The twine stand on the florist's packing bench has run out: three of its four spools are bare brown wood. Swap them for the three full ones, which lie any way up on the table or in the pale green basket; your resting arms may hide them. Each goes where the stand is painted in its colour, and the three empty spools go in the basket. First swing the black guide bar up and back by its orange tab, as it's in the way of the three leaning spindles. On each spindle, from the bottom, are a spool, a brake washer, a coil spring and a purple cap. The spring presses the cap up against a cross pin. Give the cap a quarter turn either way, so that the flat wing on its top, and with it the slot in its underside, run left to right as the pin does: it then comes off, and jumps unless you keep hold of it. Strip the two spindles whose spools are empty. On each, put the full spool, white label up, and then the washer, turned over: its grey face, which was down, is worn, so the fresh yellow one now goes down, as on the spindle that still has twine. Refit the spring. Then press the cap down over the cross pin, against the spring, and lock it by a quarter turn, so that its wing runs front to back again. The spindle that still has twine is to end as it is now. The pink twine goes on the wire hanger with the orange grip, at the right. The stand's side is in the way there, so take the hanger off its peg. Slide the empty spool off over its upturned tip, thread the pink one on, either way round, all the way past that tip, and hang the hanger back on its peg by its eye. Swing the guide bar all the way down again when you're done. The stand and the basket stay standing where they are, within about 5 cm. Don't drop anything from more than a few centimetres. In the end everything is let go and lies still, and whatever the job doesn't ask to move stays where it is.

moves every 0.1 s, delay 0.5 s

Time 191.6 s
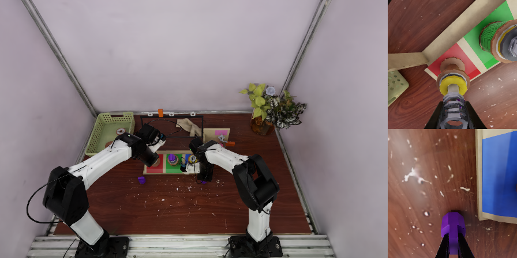C551 R511718346499600501515499599008 L447696362500594533577522440024

L502501500
L502501500
hold
hold
hold
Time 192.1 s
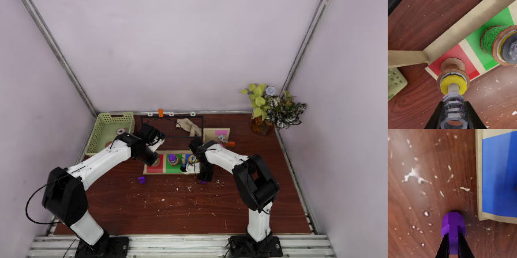C551 R511718346499600501515499599008 L447695362500594534581520444025

hold
hold
L500500501500499500490
L500498501500498499490
L500498500500494498490
